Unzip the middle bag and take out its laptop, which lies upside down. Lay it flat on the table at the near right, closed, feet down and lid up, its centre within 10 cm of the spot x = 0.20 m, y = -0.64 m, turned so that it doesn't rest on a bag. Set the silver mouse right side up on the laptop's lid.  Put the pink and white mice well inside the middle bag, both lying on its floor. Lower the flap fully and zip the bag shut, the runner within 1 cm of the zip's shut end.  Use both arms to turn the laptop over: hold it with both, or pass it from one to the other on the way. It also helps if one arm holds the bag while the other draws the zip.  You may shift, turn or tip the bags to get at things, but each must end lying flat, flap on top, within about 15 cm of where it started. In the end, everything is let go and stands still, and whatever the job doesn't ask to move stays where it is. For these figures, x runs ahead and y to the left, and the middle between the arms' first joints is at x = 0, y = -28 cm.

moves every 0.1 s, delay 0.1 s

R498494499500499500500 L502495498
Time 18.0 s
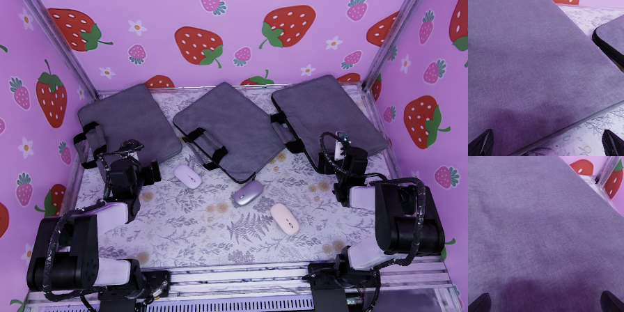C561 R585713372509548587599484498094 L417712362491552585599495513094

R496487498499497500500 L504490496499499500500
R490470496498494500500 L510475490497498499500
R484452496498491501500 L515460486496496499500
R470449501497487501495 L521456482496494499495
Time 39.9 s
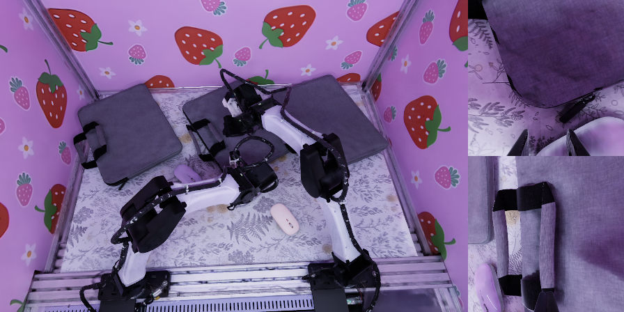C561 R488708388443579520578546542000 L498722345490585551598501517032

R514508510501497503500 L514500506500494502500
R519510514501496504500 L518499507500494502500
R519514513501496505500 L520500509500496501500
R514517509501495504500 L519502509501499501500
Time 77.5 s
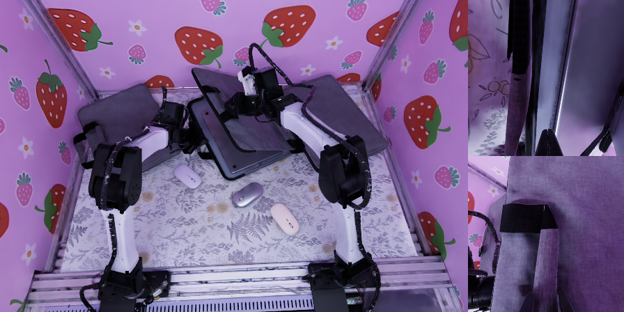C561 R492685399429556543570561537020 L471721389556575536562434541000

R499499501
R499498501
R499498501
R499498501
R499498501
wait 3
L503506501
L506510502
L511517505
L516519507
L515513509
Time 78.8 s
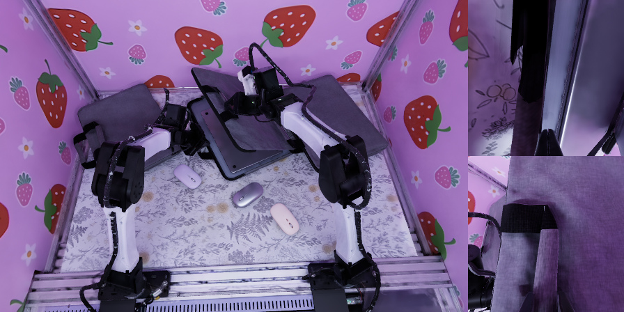C561 R492685400429555543570561537020 L472726389556575534563434542000

L512505512
L507503510
L504503508
L505504507
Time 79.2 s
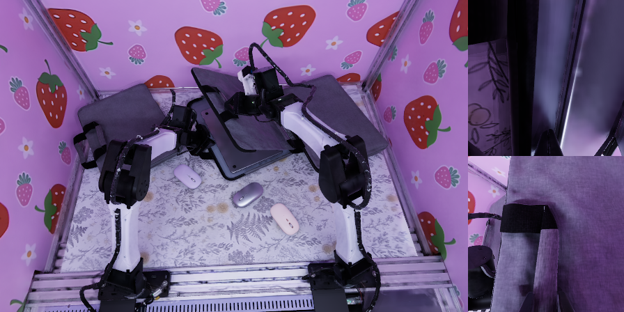C561 R492684400429555543570561537020 L476728391558574535562433540000

L507504507
L512504509
L516504509
L519504509
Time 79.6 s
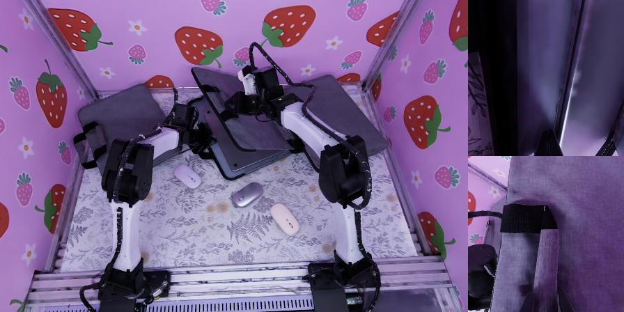C561 R492684400429555544570561538020 L479728393558574536562432540000

L519504507
R499502499 L513504504498499502500
R499503498 L511504503498499502500
R499503498 L509504503498499502500
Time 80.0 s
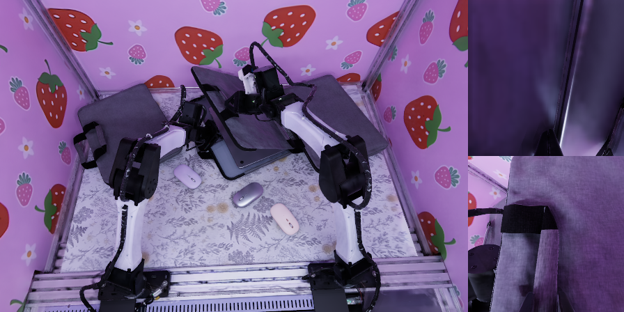C561 R492684400429554544570561538020 L484728396558573536562432540000

R499503498 L510504505498499502500
R499503498 L510504505
R499503498 L511504504
R498503497 L511504504
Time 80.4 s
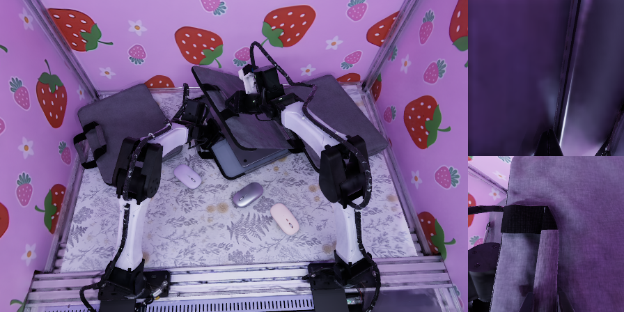C561 R492684401429554545570561538020 L485728397557574534562433541000

R498503497 L513504505
R498503497 L514504505
R497503496 L513505504
R497503495 L512504504
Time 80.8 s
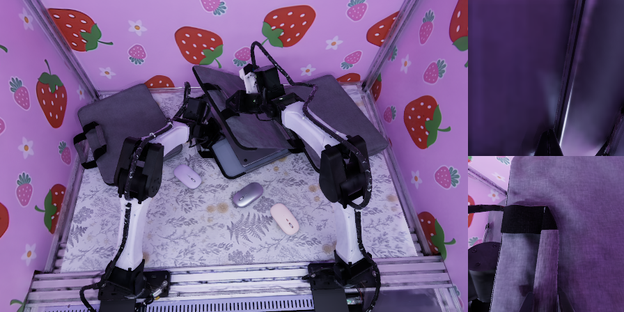C561 R493684401429554546571560537020 L486728398556575534562434543000

R497503495 L512504504
R497503496 L512504503
R497503496 L512504503
R497503496 L512504503
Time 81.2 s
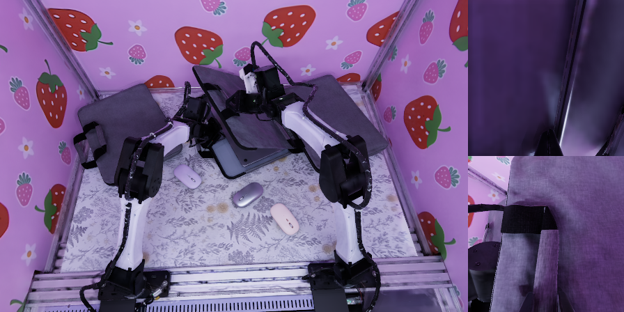C561 R493684401429554546571560537020 L486728398556576533562435543000

R497503496 L512504504503500501500
R497503496 L512504504503500501500
R497503496 L512504503503500501500
R498503496 L512504503
R498503496 L512504503503500501500
R498503496 L512504503
R498503496 L512504503
R498503496 L512504503
R498502497 L512504503
R498503497 L512504503
R498502497 L512504503
R498502497 L512504503
R498502497 L512504503503501500506
R498502497 L511503503
R498502497 L511503503503501500514
R498502497 L510503502503500501507
R498502497 L510503502503500501508
R499501497 L511504503504501501500
R499501498 L510502502504501500510
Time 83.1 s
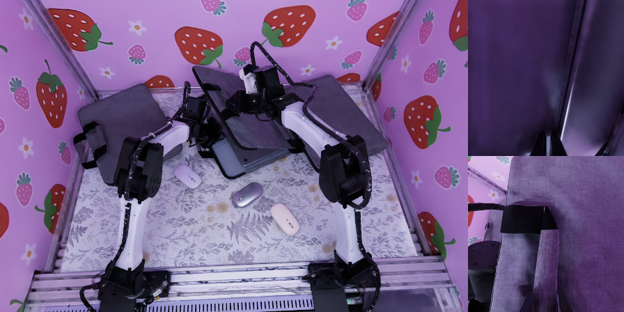C561 R493684401430555545571560537020 L485727397556576533562435544005

R499501498 L510502501504501499509
R499501498 L509501501504501499512
R499500498 L510500501505501498509
R499500498 L509500501505501497512
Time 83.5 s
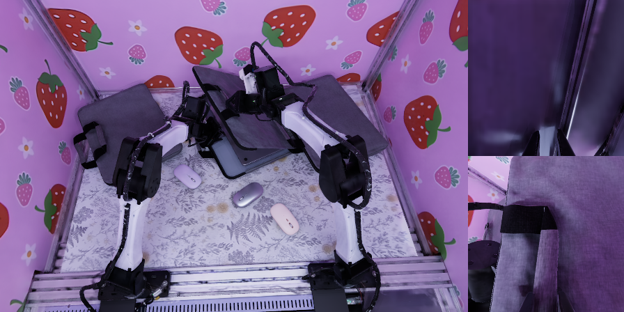C561 R493684401430555545571560537020 L485726397555576533562435544016

R499500498 L510499501505501497509
R499501498 L510499501505501497513
R499500498 L510499501505501497510
R499500498 L510498502506501496514
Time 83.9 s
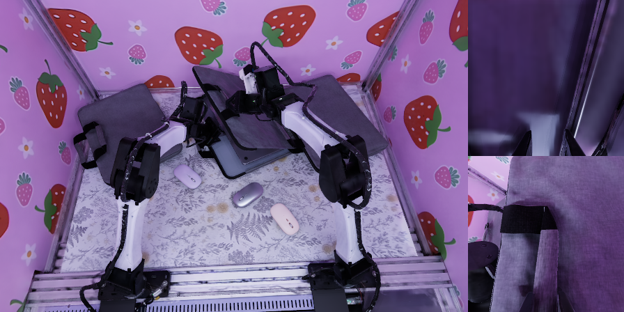C561 R493684401430555545571560537020 L484725396557575534561434544028

R499500498 L510498502506501496510
L510498502506501496514
L510498502506501496510
L510498502506501496514
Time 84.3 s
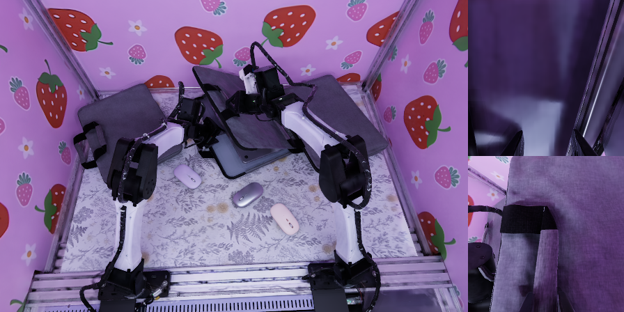C561 R493684401430555545571560537020 L483724396559573535560432542043

L510498502506501496510
L510497502506501496513
L510498503506500497509
L511498503506500497513
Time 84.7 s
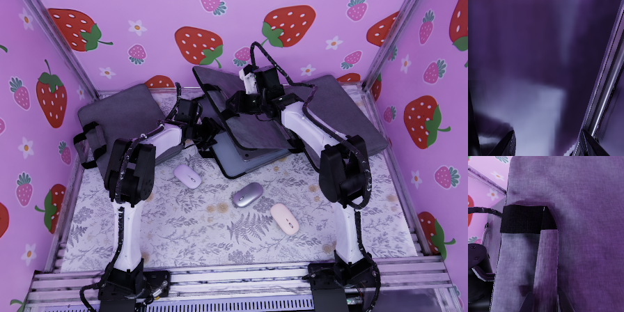C561 R493684401430555545571560537020 L483723395561570536557429541057

L511498503506500497510
L511497503506500497513
L511497503506500497509
L511497503506500497513
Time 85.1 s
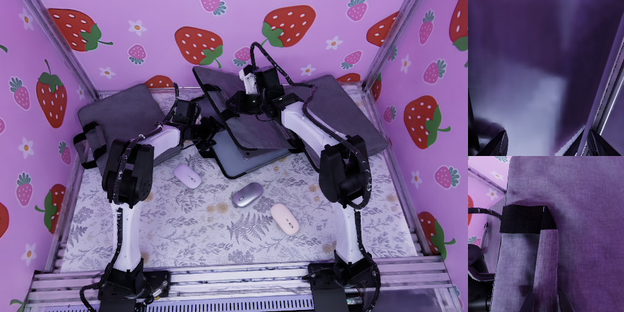C561 R493684401430555545571560537020 L483721395564567537555426539070

R499499499 L511497503505499497509
R499499499 L511498503505499498512
R499499499 L510498503505499498508
R499498499 L510499503505499499505
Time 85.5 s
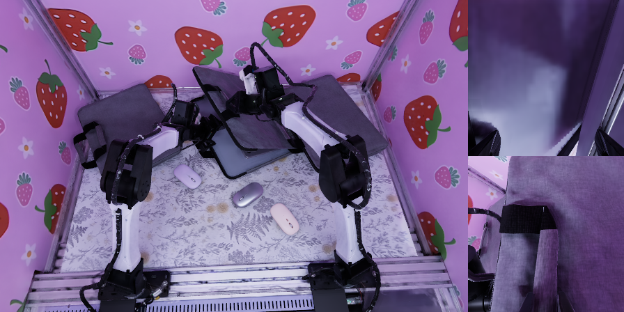C561 R493685401430555545571560537020 L483720395566564538553424537083

R499498499 L510501503504499499500
R499498499 L509501502504499500500
R499498499 L509501502504499500500
R499498499 L509501502503499501500
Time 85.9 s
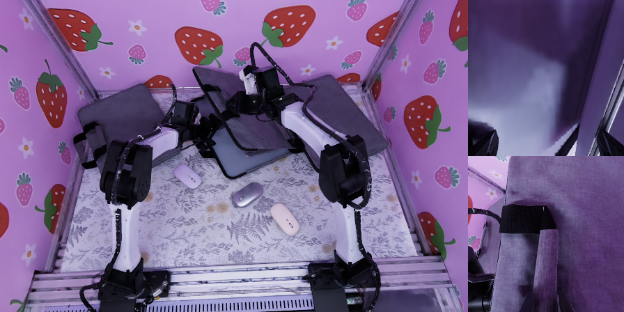C561 R493685401430555545571560537020 L483720395567563539552423537085

R499498499 L509501502503499501500
R499497499 L509501502503499501500
R499498499 L509501502503499501500
R499498499 L509501502503499501500
R499498499 L509501502503499501500
R499498499 L509501502503499501500
R499498499 L509501502503499501500
R499498499 L509501502503499501500
R499498499 L514487505508501498500
R499498499 L519473509512502495500
R499498499 L519464511515503493500
R499498499 L520454514518503492500
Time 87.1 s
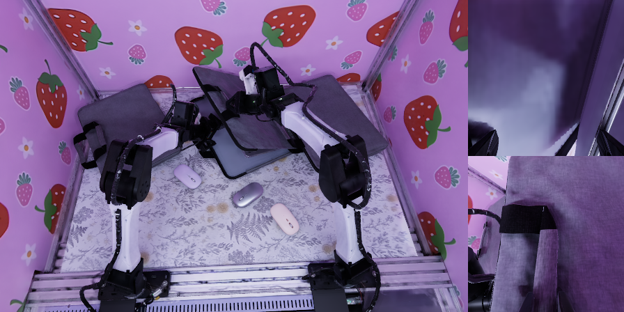C561 R493685401430555545571560537020 L483720395567563539551422536085

R499498499 L520456513518503491500
R499497499 L520458512518502489500
R499497499 L520458512518502487500
R499497500 L521458512519502486500
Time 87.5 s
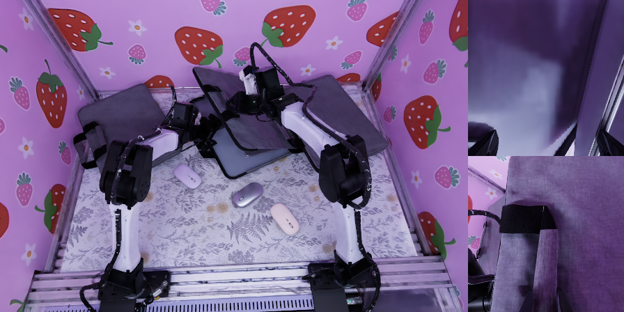C561 R493685401430556545571560537020 L484719396569559541549420534085

R499497500 L521459511519502484500
R499497500 L522459511519502483500
R499497500 L522459511519503482495
R499497500 L523459511519503482495
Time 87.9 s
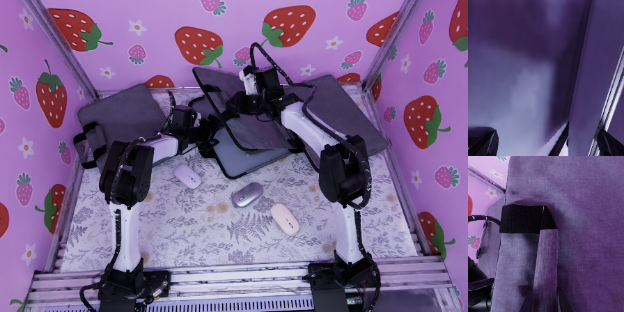C561 R492685400429555544570561537020 L486718397574550546540413529085

R501498502 L520465509518503482492
R513499512502506498490 L513480505513501484493
R525501521503510496490 L509485505511500484492
R525502522503511495490 L509480505512500484492
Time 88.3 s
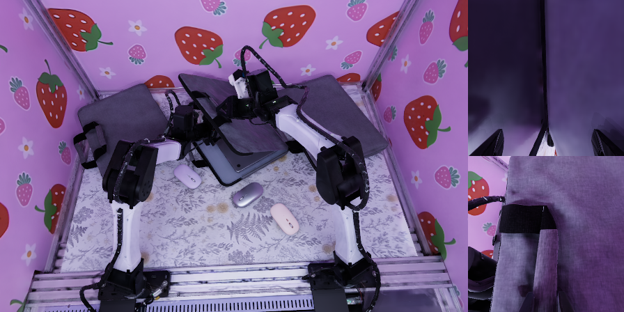C561 R485684394423553535564565542020 L491711399581530550526405515075

R524502520503510495490 L509468506515501483492
R523502520503510495490 L510459505518501482492
R521502518503510495490 L509462504517501482492
R519503516503509495490 L508468502515501483492
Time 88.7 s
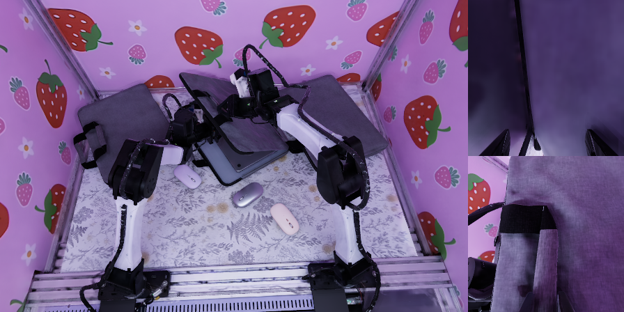C561 R486683395422552536563566541020 L493706401584513553512401505063

R515504513503508494490 L507474501512501486492
R510505509503506495490 L505474501511500487492
R506505506502504495490 L504472501509500491492
R503504503501503497490 L502471502508500493492
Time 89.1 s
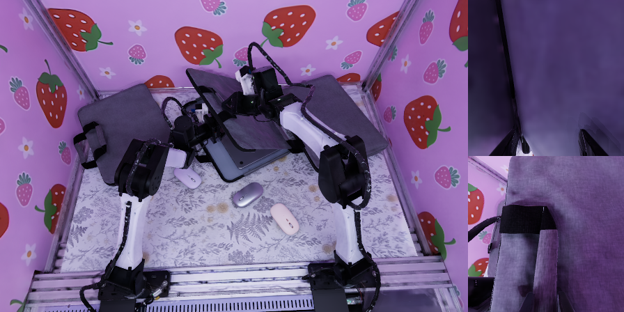C561 R490683398426553541567564539020 L495704401585500553501400498052

R502504501 L500479503505499496492
R500503500 L498487503502499498492
R499503498 L496493502500499500493
R498502498 L494498502498499500500
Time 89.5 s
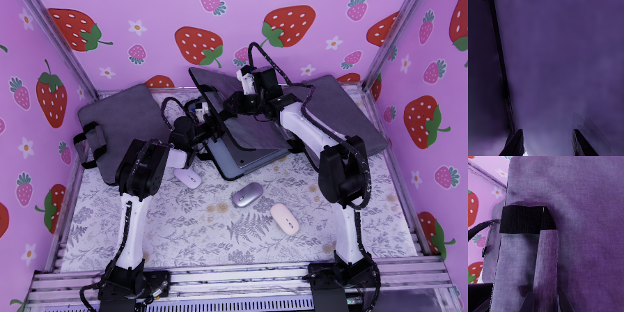C561 R491683400428554544569562538020 L495702401585497553498400498041

R498502498 L494503500496499501500
R499502498 L493507498495499502500
R499502498 L493505499496499501500
R499502498 L494499501
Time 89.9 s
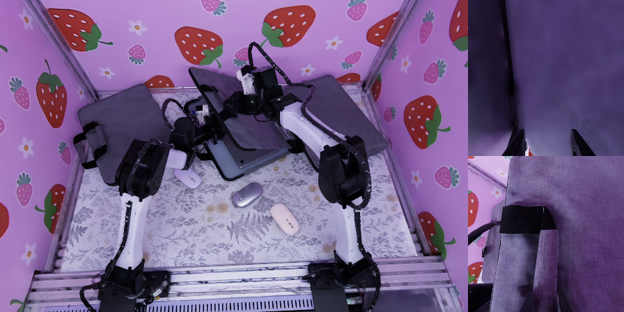C561 R491683400428554544569562538020 L495706400585501552499400502038

R499502498 L495493502
R499502498 L495492502
R499502498 L495492502
R499502498 L495492502
R499502498 L496492502
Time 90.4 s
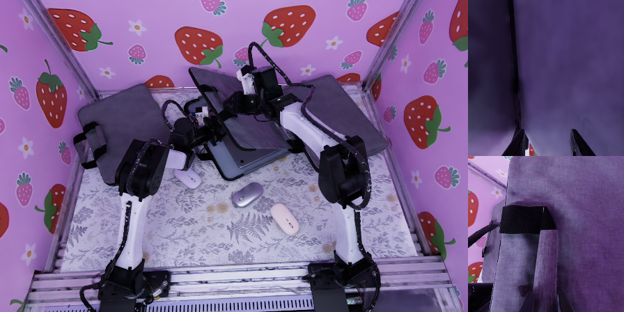C561 R491683400428554544569561538020 L495707400585502552500400504038

R499502498 L498491502
R499502498 L499491501
R499502498 L500491501
R499502498 L500491501
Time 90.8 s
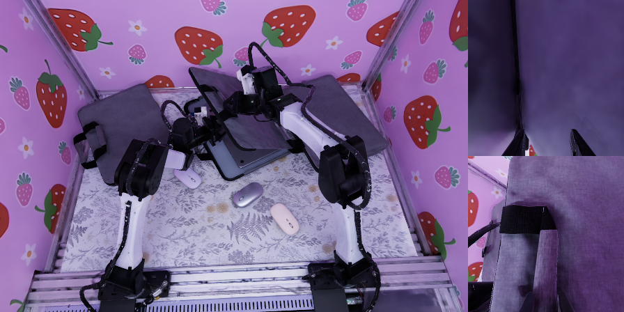C561 R491683400428554544569561538020 L494707400585502553500400505038

R499502498 L500493501
R499502498 L500496501
R499502498
R500501499
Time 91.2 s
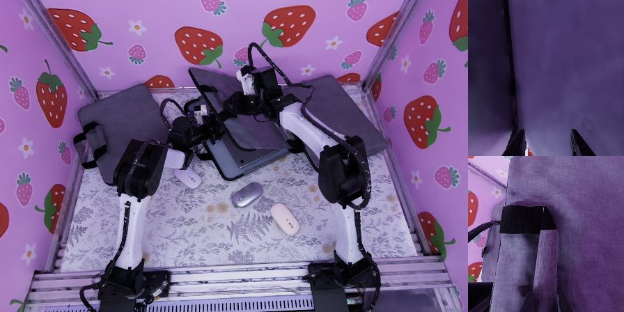C561 R491684399428554544569561538020 L494705400585501553499400503038

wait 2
L496501498498499503495
L493502496497499506495
L483504491493499513492
L475505488491498519492
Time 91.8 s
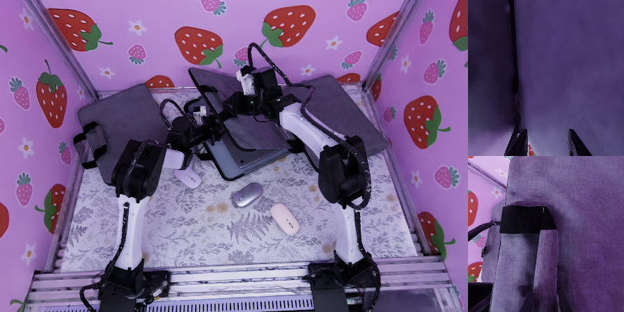C561 R491684399428554544569561538020 L493705399585505553502400507033

L471512486488499524492
L471520485485499528492
L476534485483500529492
L480543485480501530492
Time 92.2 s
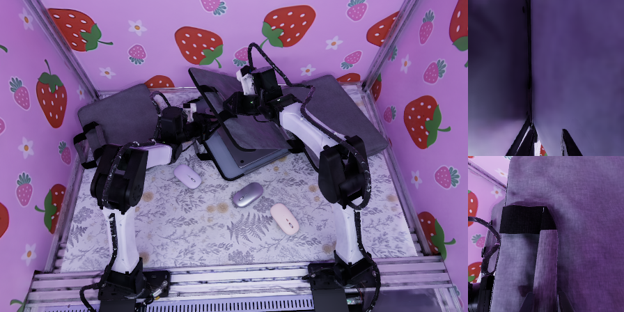C561 R491684399428554544569561538020 L484702396580526554521403516021

L484545487480501530492
L484542488481501530492
L486540488482501529494
L488541488483502527495
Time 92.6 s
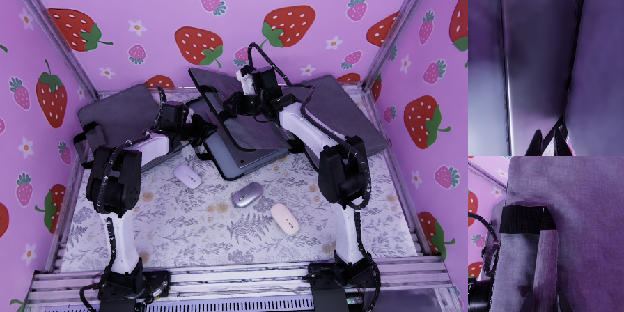C561 R491684399428554544569561538020 L479710394569554548544416532009

L493546489485502522495
L499555488486502517495
L503561489488502512500
L506557492491502508500
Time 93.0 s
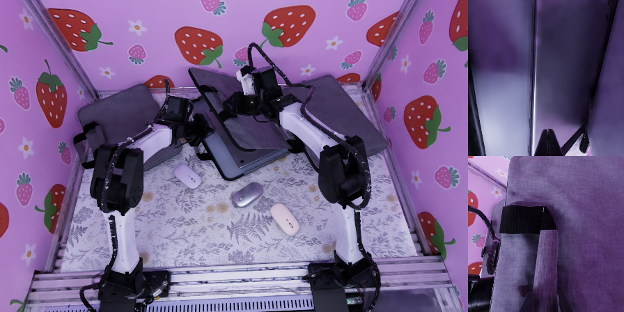C561 R491684399428554544569561538020 L477715394558570542557428539000

L507542498495502505500
L507529501498502503500
L508519504500502502506
L509514505
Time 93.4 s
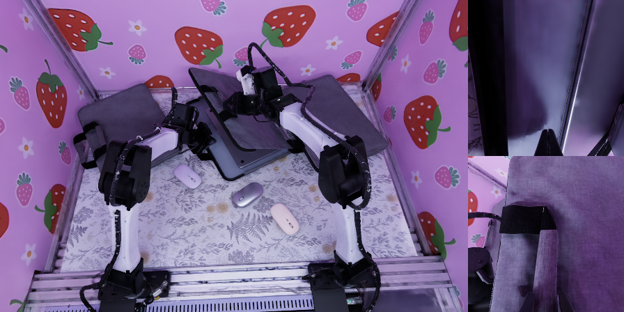C561 R491684399428554544569561538020 L477725392556574537560433544000

L512514505
L513515505
L516517506
L518518507498501502500
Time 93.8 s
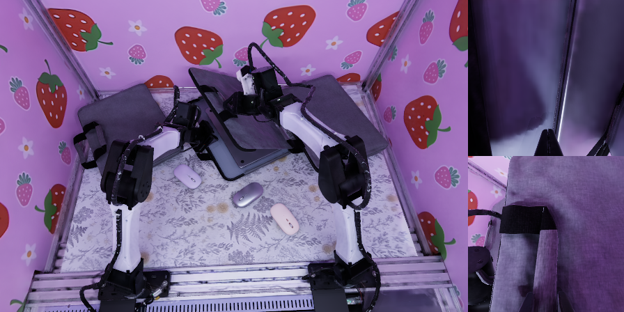C561 R491684399428554544569561538020 L480724394556574538561432541000

L520518506497500502500
L520519505496500502500
L518520503495500502500
L516521502494500502500
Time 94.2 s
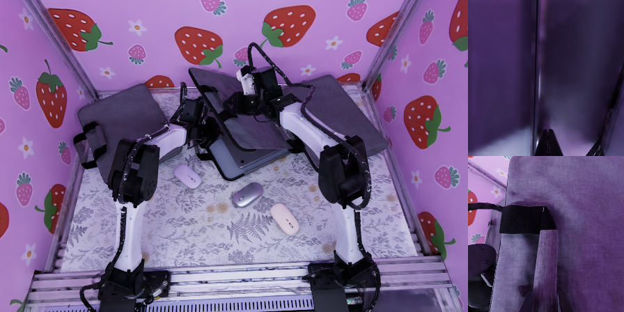C561 R491684399428554544569561538020 L485723398556572540561431539000

L510522499494500502500
L505523497494500502500
L502523495494500503500
L502523495495500503500
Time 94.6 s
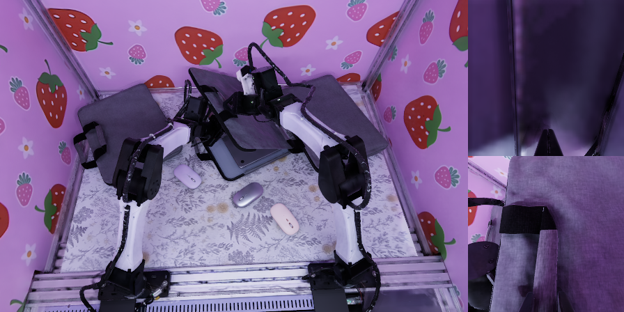C561 R491684399428554544569561538020 L488723399557572539561431540000

L502522495495500502500
L502522495495500502500
L502522495495500502500
R498501499 L502521494495500502500
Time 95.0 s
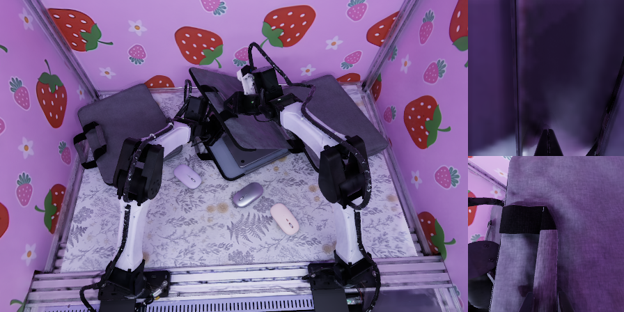C561 R491684400429554544570561538020 L488724400556573540561431540000

R496500498 L501518492495500502500
R495500497 L500517490495501502500
R496500498 L500516490495501502500
R496500498 L500516490496501502500
R498500499 L500516490496501502500
R498500499 L499515491496501502500
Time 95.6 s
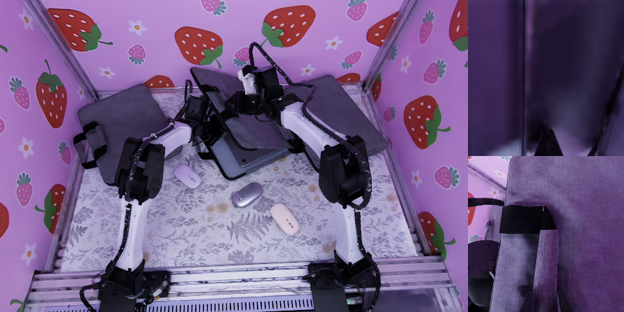C561 R492684400429555544570560538020 L489724400557572540560431540000

L499516490495501503500
L499515490495501503500
L499515491496500503500
L499514491496500503500
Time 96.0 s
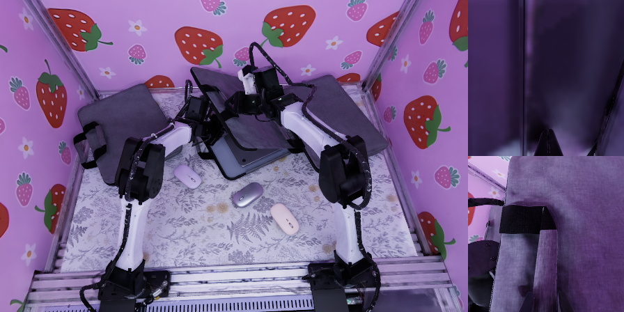C561 R492684400429555544570560538020 L489724401557572540560430540000

L499514491496500503500
L499514491496500503500
L499514491496500503500
L499514491496500503500
L499514491496500503500
L499514491496500503500
L498514491496500503500
L498514491496500503500
L498504491496501502500
L498495490496501502500
L497485488496501502500
L496476486496502502500
L490473485497502501500
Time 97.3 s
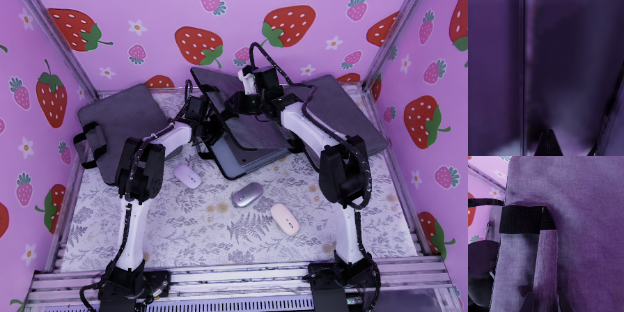C561 R492684400429555544570561537020 L489724400557572539560431540000

L484469486500502500500
L477473486
L470476487503501500500
L473487493502500500500
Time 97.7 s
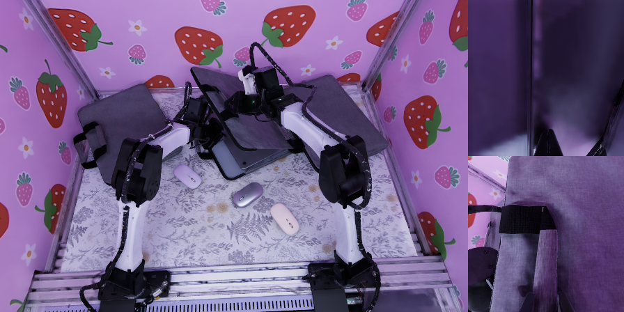C561 R492684400429554544570562537020 L487725395556575535562434541000

L476498500501498500500
L482504505502497501500
L483510505502496502500
L484513506502496503500
